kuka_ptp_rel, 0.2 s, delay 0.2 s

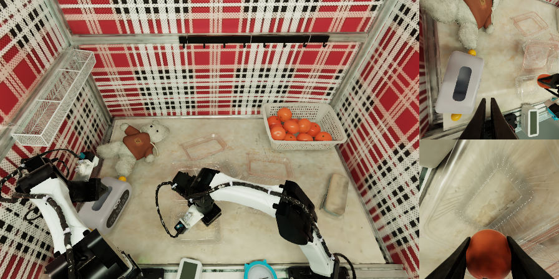R joints 63 124 105 -70 0 -69, 191 72 80, 1 1 -100, 74 67 1, 59. L joints 43 74 71 -77 31 41, 229 402 210, 45 -28 -85, -7 -96 27, 10. Camera -120 55 890, 64 0 -77, -1 -100 0

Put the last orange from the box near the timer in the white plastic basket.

R: PTP_REL {A1 -3.58, A2 -4.47, A3 -1.61, A4 -1.43, A5 0.51, A6 0.78}
R: GRIP(41.1)
L: GRIP(10.0)
